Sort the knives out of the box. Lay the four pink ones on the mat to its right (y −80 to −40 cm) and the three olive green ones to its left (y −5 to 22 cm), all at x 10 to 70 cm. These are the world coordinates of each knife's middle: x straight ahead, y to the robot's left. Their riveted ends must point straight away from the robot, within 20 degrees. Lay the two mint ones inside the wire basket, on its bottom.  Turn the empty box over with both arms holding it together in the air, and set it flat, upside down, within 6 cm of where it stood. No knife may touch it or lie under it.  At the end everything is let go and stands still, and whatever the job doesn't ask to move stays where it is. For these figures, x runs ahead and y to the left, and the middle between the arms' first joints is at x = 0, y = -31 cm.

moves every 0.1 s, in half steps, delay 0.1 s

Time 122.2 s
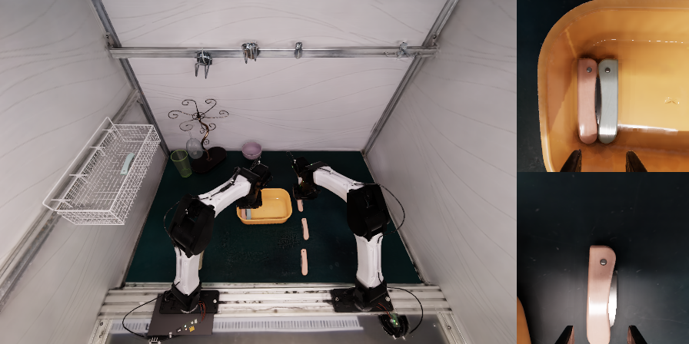C550 R551708380500599516600500501038 L489698364492598520599506509033

L497496515507498505500
L496496514507498505500
L499496514507500505500
L498496513504500505500
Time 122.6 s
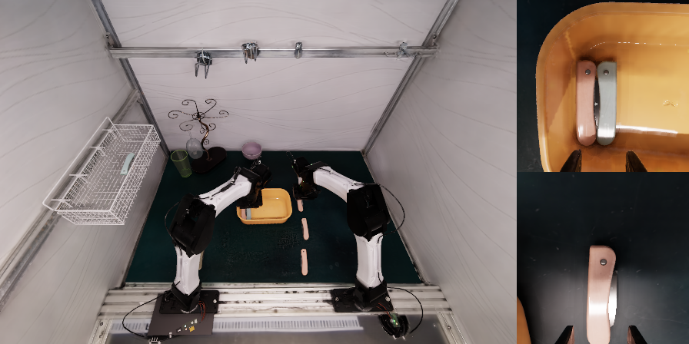C550 R551708380500599516600500501038 L489698364492597521599506509033

L499496511
L499498508
hold
hold
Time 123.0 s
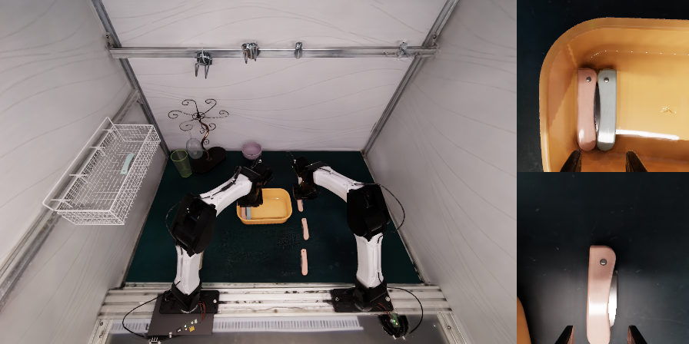C550 R551708380500599516600500501038 L489697366490597523599508510033

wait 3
L501526504500500503500
L503552510500500506500
L503580510
L504596505
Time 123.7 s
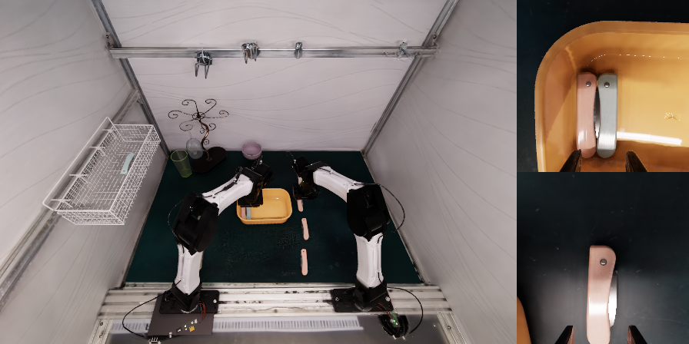C550 R551708380500599516600500501038 L489701367489597523599509510033

L502578499
L504556505
L506538508506500498500
L505538506
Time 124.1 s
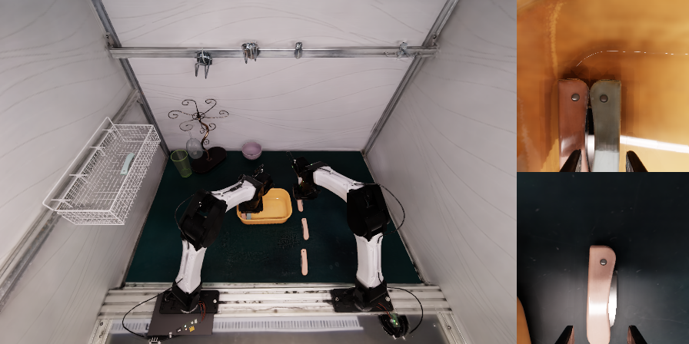C550 R551708380500599516600500501038 L489712367487597521599511509033

L500544500
L499538496
L495530494
L494524492
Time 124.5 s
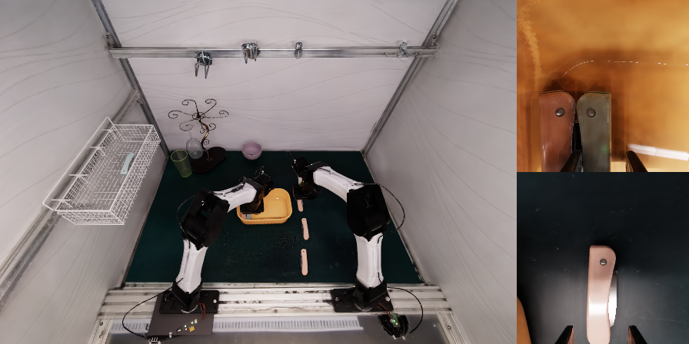C550 R551708380500599516600500501038 L490715368488596524599510509033

L495524491
L495524491497500500495
L497524490496500498495
L498524488495500497494
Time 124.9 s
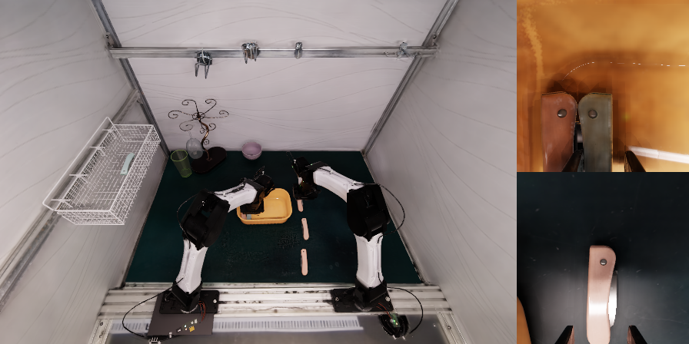C550 R551708380500599516600500501038 L490715368486596525599512509030

L501524489495500497500
L504524489493500495495
L504524489495500494500
L507524489495500494495
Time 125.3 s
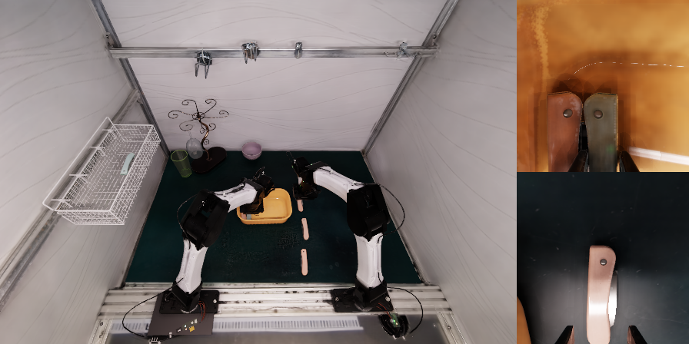C550 R551708380500599516600500501038 L489715368485596525599513509024

L505524490495500494500
L507524489495500494492
L507524489494500492495
L507526489494500492495
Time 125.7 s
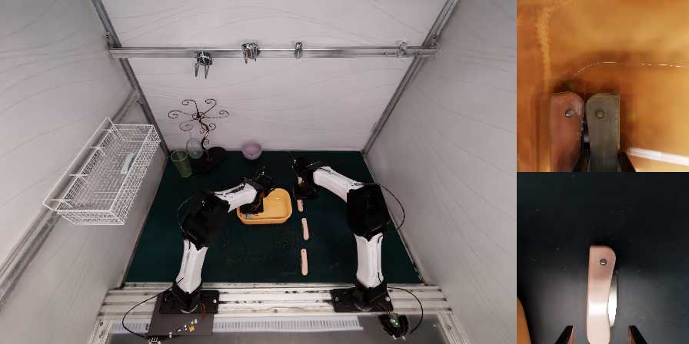C550 R551708380500599516600500501038 L489715368484595525599514509020

L507526489494500492506
L507520489495500494500
L507514489495500494500
L507494489495500494500
L507474489494500492500
L507434489494500492500
